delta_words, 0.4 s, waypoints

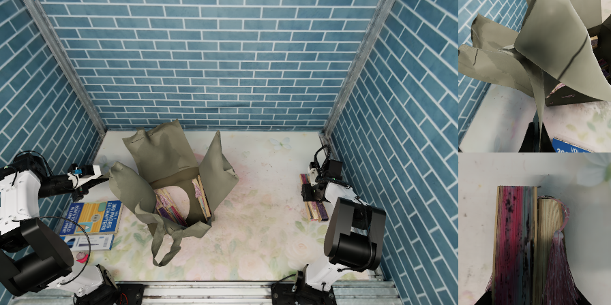R 336 835 485, 0 89 46, 100 -1 2, 54. L -390 641 422, 69 50 51, 33 42 -85, 5. Camera 880, 1 77 64, 100 -1 0

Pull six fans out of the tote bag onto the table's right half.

R left 5 down 17 away 5 tipaway 1 ccw 1 tipleft 1 close 40 L right 0 tipaway 0 close 2
